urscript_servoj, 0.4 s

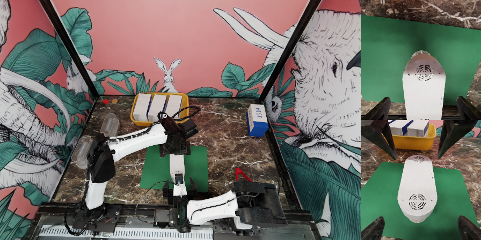R joints 94 89 40 -31 66 79, 136 -48 108, 90 13 -41, 15 -99 1, 95. L joints -53 117 104 -72 -6 -62, 261 -21 130, 13 -2 -99, 14 -99 4, 91. Camera -106 -73 878, 60 5 -80, 8 -100 0
servoj([1.6357, 1.5579, 0.7029, -0.5496, 1.1450, 1.3715]) # right
rq_move(0) # right
servoj([-0.9271, 2.0380, 1.8233, -1.2503, -0.1112, -1.0809]) # left
rq_move(11) # left

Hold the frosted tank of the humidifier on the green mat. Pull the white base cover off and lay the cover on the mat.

servoj([-0.9700, 1.9851, 1.8006, -1.2730, -0.0392, -1.1245]) # left
rq_move(12) # left
